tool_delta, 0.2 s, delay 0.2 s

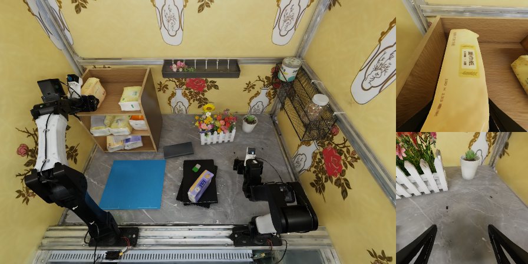R 246 812 481, 12 44 89, 99 -1 -12, 89. L -497 520 615, 0 55 84, 100 -2 1, 63. Camera 882, -1 77 64, 100 1 0

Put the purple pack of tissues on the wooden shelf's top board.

R500500500 L473497440500502501501
